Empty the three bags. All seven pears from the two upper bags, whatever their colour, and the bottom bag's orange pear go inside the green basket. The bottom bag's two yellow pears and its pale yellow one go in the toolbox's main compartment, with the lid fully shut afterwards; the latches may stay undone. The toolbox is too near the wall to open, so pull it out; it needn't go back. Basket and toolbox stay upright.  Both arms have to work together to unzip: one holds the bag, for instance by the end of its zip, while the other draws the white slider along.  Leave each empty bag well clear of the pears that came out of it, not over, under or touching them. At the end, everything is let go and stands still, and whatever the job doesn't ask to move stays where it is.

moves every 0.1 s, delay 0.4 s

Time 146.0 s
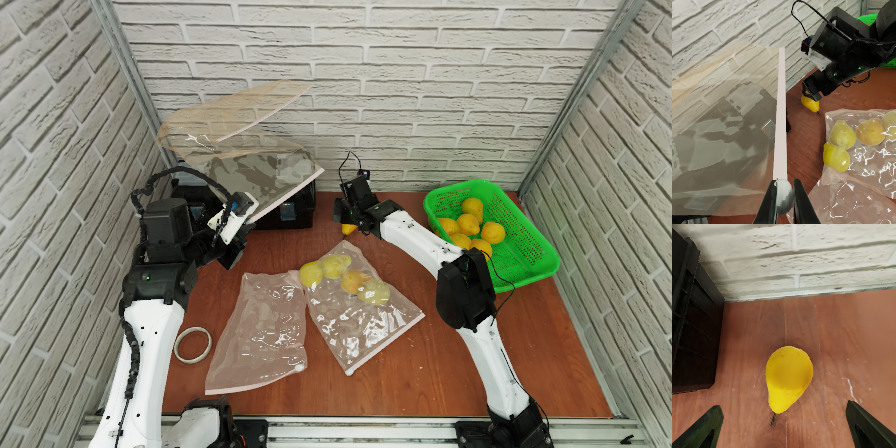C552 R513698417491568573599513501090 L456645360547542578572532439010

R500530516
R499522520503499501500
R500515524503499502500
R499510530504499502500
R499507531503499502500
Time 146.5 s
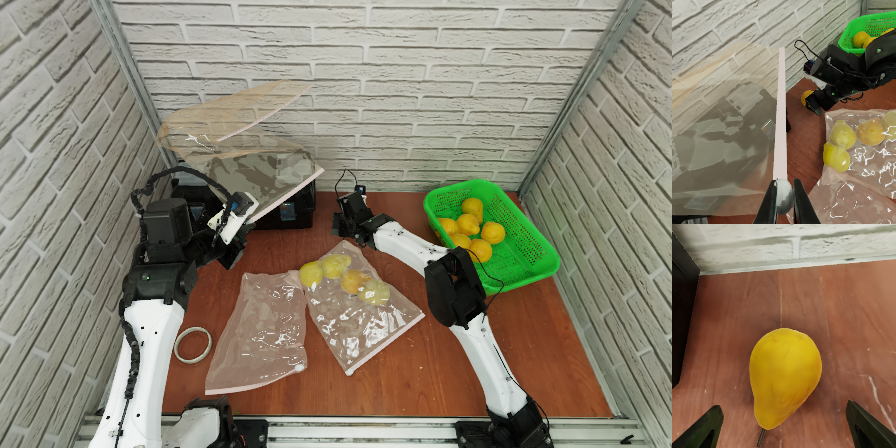C552 R512716418492571570599511500090 L456645360547542578572533439010

R502505522502499501460
R505506510499499500460
R507505502497499499465
R504504501497498499483
R504504501498498499486
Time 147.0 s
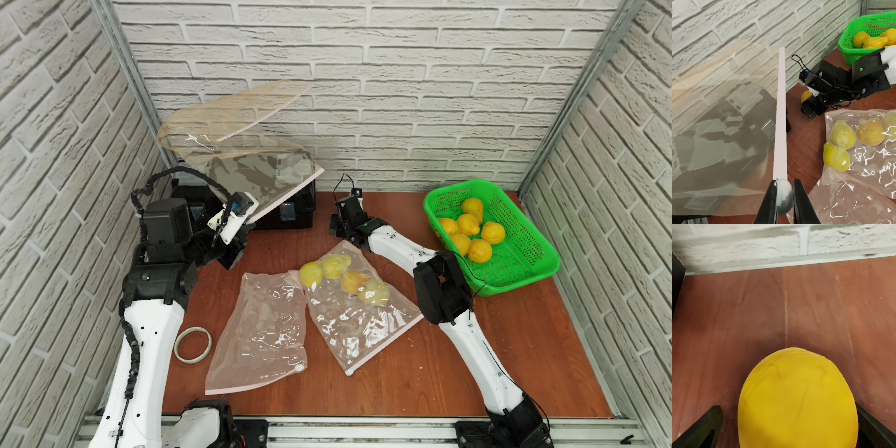C552 R510724426491567573599512501081 L456645360547542578572533439010

R504504501498498499486
R504504501498499499486
R503485501
R503466501
R502448501502500501490
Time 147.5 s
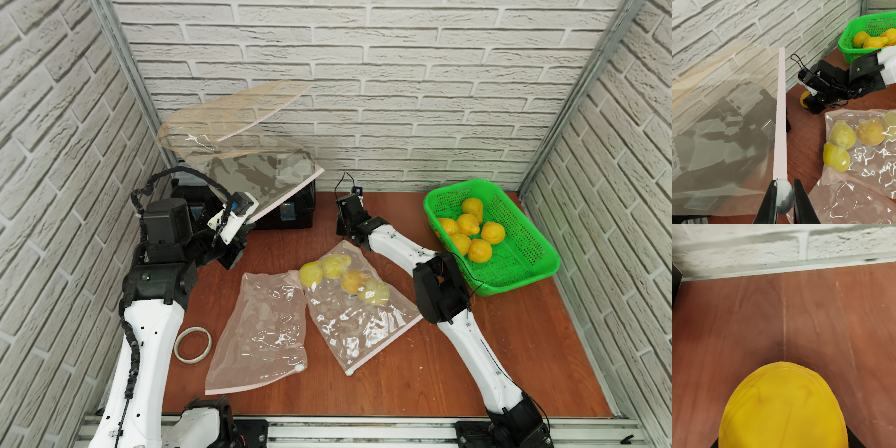C552 R511724427491567573599512501051 L456645360547542578572533439010

R500435501506500503490
R500430499508500504490
R499414501512500506490
R498418503513500506490
R497413503515500507490
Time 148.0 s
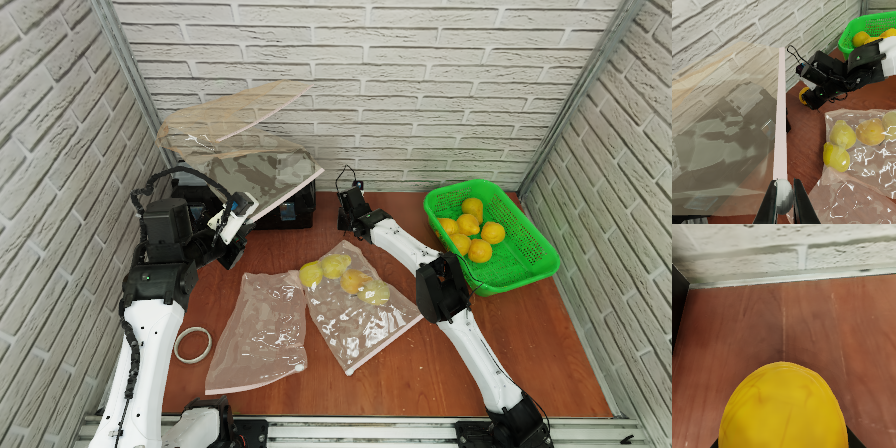C552 R512719428491569571599512501051 L456645360547542578572533439010

R498416502515501508490
R498434502513501506490
R498446502511501505490
R499457501509501504490
R500463501508501503490
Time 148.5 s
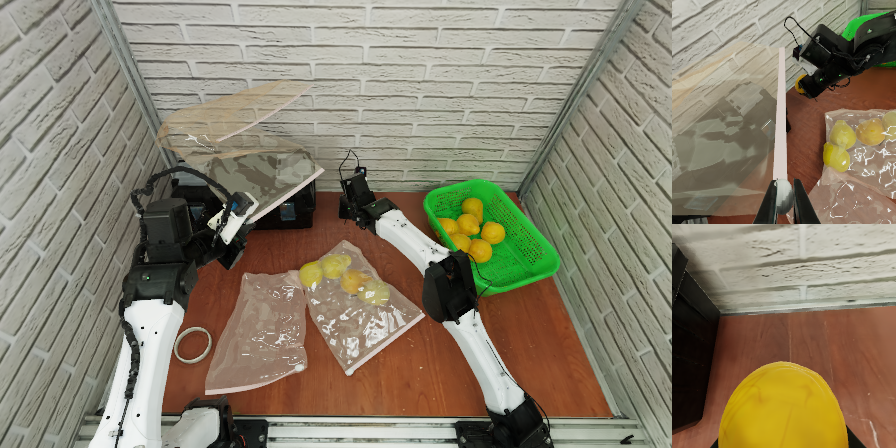C552 R512703428488565575599515503050 L456645360547542578572533439010

R500463501508501503490
R499462501508501504490
R500462502508501504490
R500468502507501503490
R501480502505501502490
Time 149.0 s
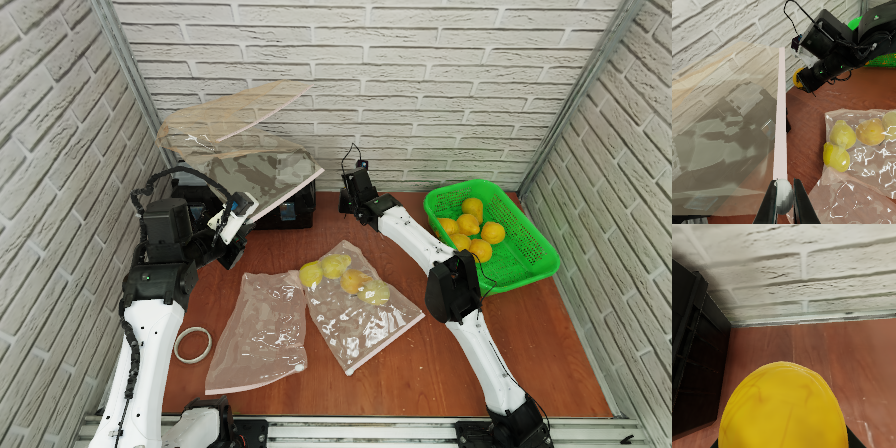C552 R511698428487562577599516503050 L456645360547542578572533439010

R501497501
R501510500
R500513499497500498490
R500510500
R500509500
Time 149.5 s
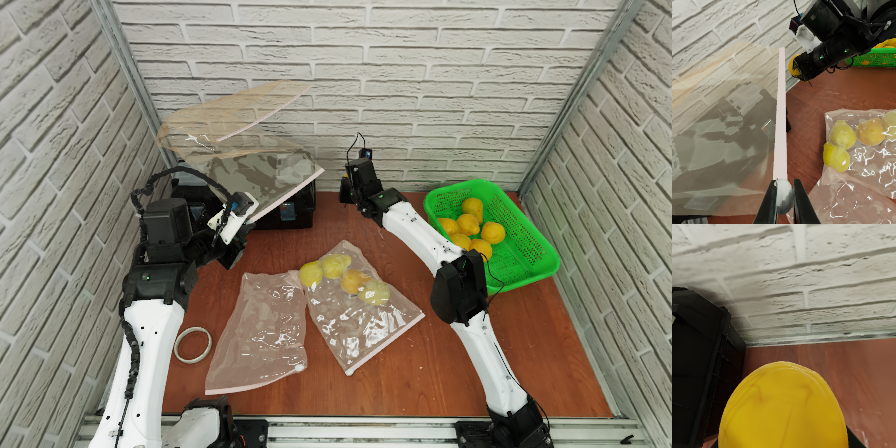C552 R512685429485554583598521504050 L456645360547542578572533439010

R500508500
R499507500
R499507501
R499508501
R500509500
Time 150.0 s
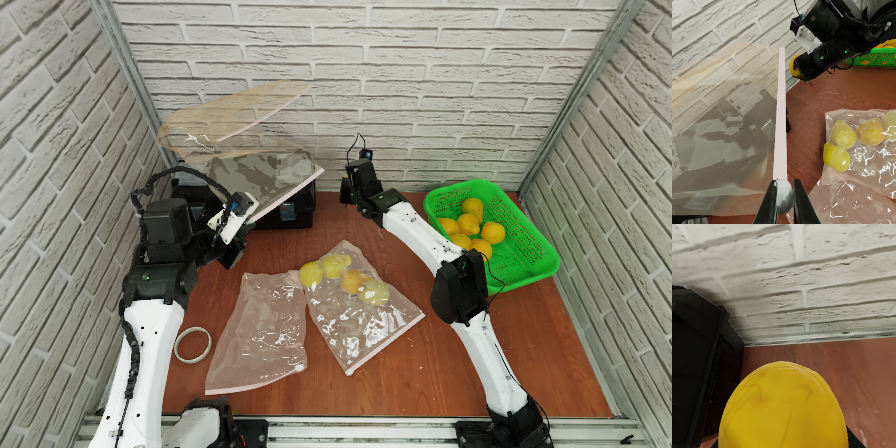C552 R512686429486555582598520504050 L456645360547542578572533439010

R500507500
R500504500
R500502500
hold
hold
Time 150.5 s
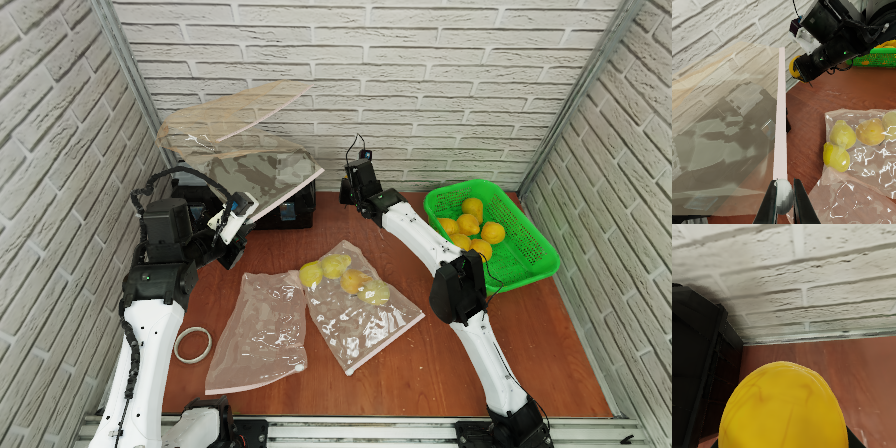C552 R512687429486556582598520504050 L456645360547542578572533439010

hold
R513497495498500499490
R528495490495500499490
R537491485493499498490
R544472485495499500490
R545457486498498502490
R540457484498497502490
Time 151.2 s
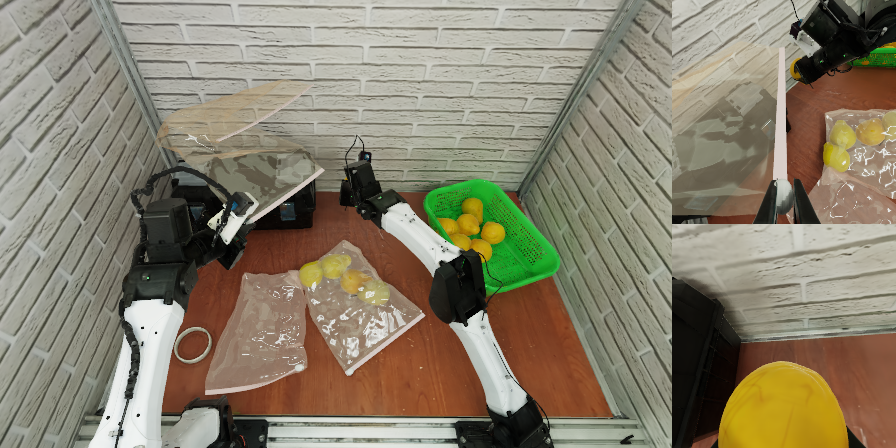C552 R513691428487558580598518503050 L456645360547542578572533439010

R537465481496496502490
R536475480494496501490
R537482477492496500490
R539483477492496499490
R540481476492496500490
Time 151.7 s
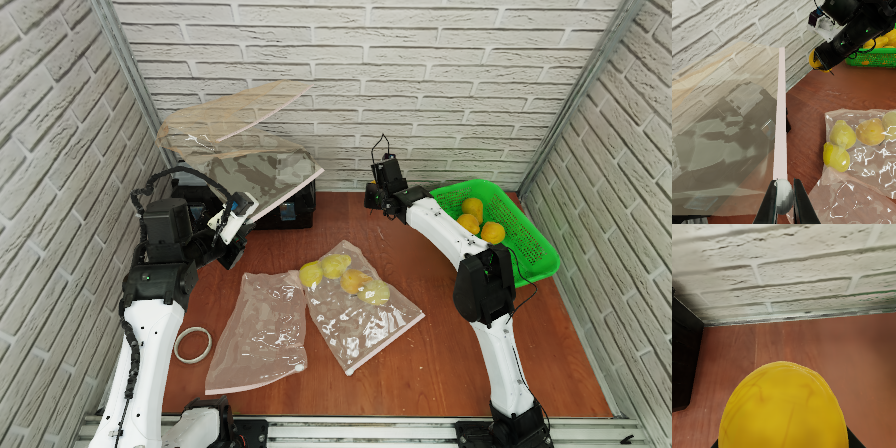C552 R531689424491566574599514500050 L456645360547542578572533439010

R539480476493495500490
R538481475493495500490
R538483474493495500490
R536485474492495500490
R537487474492495499490
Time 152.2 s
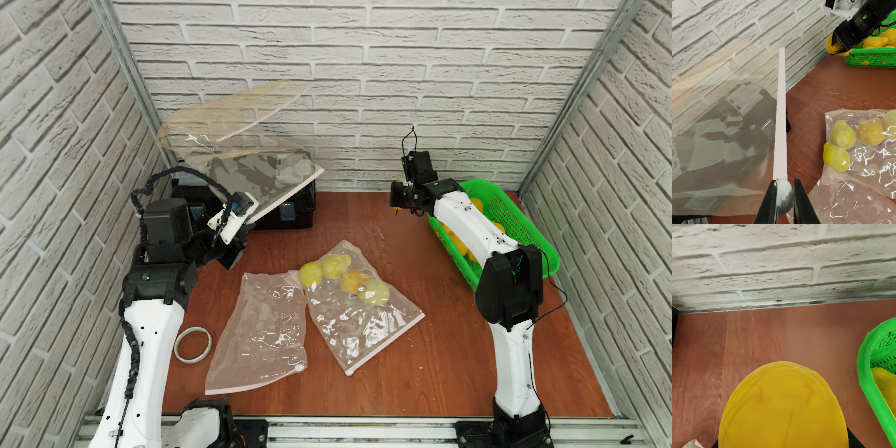C552 R548686419492574567599512499050 L456645360547542578572533439010

R537487474492496499490
R536487473492496499490
R536488473492495500490
R537489472492495500490
R536489473492495500490
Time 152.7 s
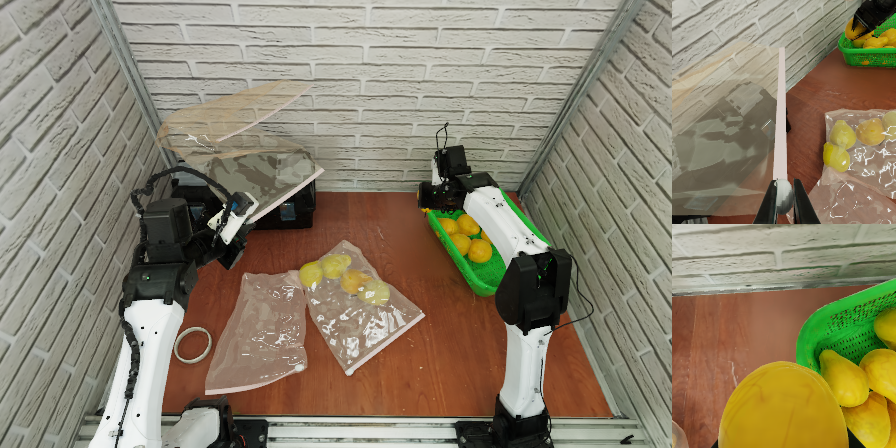C552 R566684413493580559600509499050 L456645360547542578572533439010

R536489473492495500490
R534488474493495500490
R533486475494495500490
R533486477494495500490
R534487477494495500490
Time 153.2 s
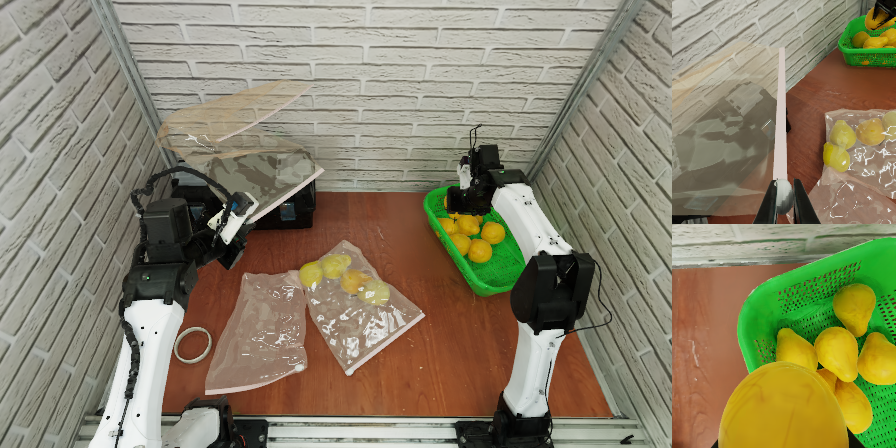C552 R584686407496587549600505499050 L456645360547542578572533439010

R533490477494495501490
R534496477492496501490
R533501476491495501490
R532503478490495501490
R532510477489495501490
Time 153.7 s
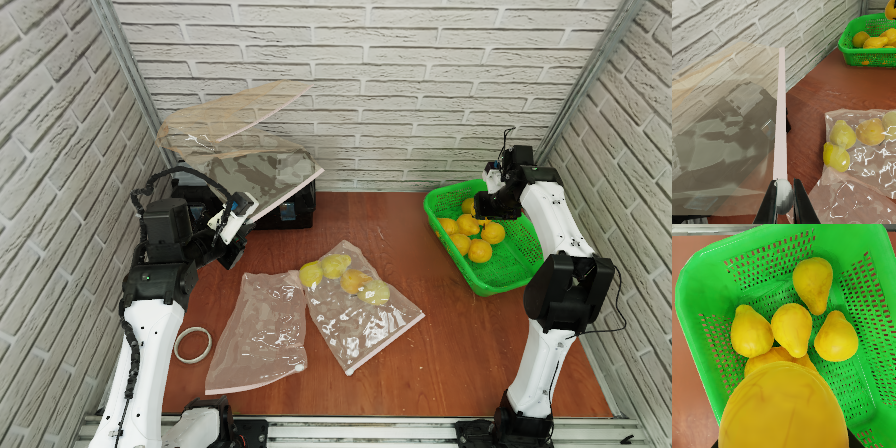C552 R601685400498591541600502500050 L456645360547542578572533439010

R531514477489495501490
R526514478490496502490
R515523484492496502490
R505532491495497503490
R498537494496497503490
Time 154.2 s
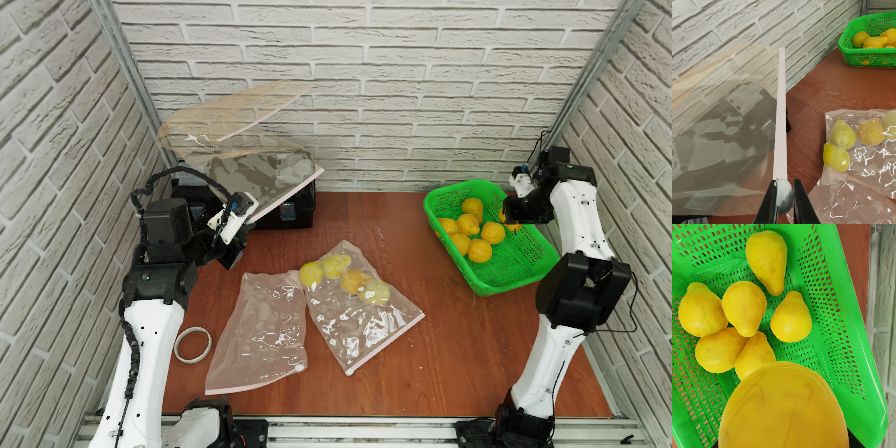C552 R618685394501594533600499501049 L456645360547542578572533439010

R496542497498498503490
R496539502
R496538504502498502490
R496535505503499501490
R496534507503499501490
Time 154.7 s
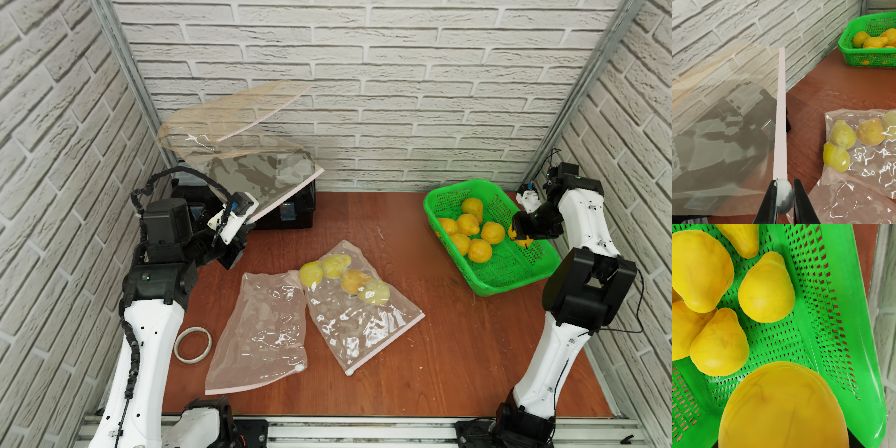C552 R626697389500597523600499503049 L456645360547542578572533439010

R496536505502499502490
R496537504
R495526502501499502525
R495514500501499502525
R495504500501499502518
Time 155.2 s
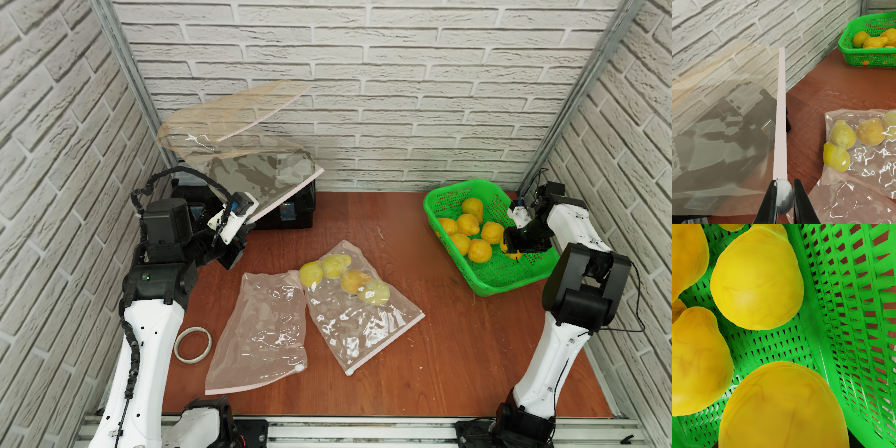C552 R626713390500597524600499504049 L456645360547542578572533439010

R494502499
R493502496499499503500
R493503495499499503500
R493480490498500503500
R494455487
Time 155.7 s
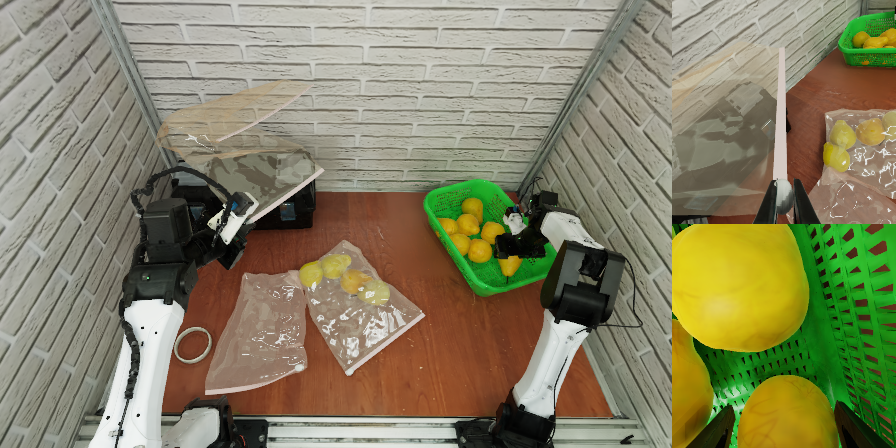C552 R627720391501597526600498504073 L456645360547542578572533439010

R496430491500500502508
R499410497503500501508
R498426498504500500514
R496432492501500501510
R493437487497500502505
